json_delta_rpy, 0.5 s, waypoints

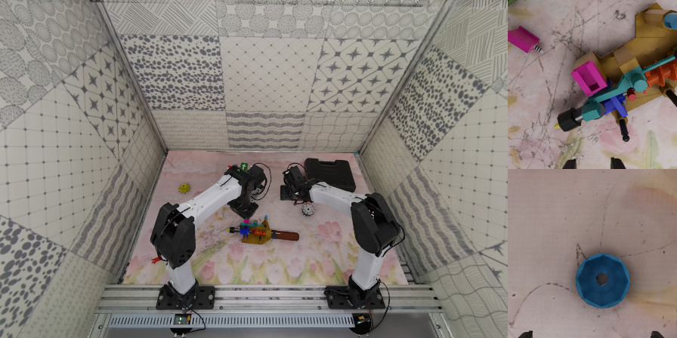R 409 -111 70, 50 4 -86, 1 -100 -4, 66. L 263 104 142, 2 -1 -100, -61 -79 0, 24. Camera -116 76 888, 64 -1 -77, 0 -100 2

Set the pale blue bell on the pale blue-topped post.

{"right": {"position": {"x": -0.6, "y": -6.7, "z": -2.0}, "rotation": {"roll": -1.0, "pitch": 1.1, "yaw": -1.4}}, "left": {"position": {"x": -0.1, "y": -0.1, "z": 0.0}, "rotation": {"roll": 0.0, "pitch": 0.1, "yaw": 0.1}, "grip": 0.27}}
